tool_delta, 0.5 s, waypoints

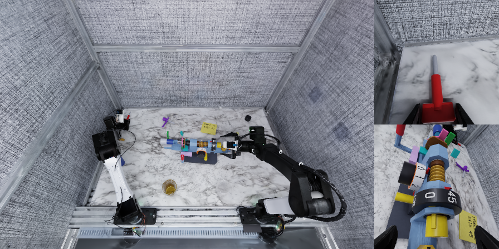R 191 719 443, -85 43 32, 6 -51 86, 87. L -446 866 745, 11 41 91, 99 0 -13, 40. Camera 878, 0 78 63, 100 0 0

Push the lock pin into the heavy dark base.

R500500500500500500501 L501499498505499497499
